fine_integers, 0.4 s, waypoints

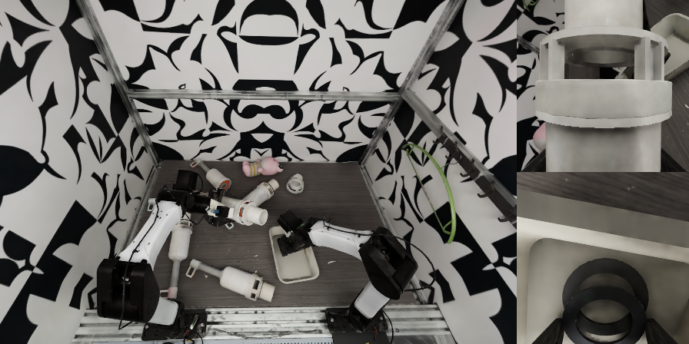R 258 -108 17, 19 6 -98, 30 -95 0, 63. L 311 116 233, 12 -88 -45, -78 20 -60, 72. Camera -91 66 900, 65 -5 -76, -3 -100 4
25819,-10774,1692,-30592,-4766,-3036,6344,31100,11610,23262,11277,-21259,13896,7199

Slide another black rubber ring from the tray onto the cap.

25749,-10740,3488,-30563,-4765,-3090,5694,31096,11611,23259,11277,-21262,13879,5736
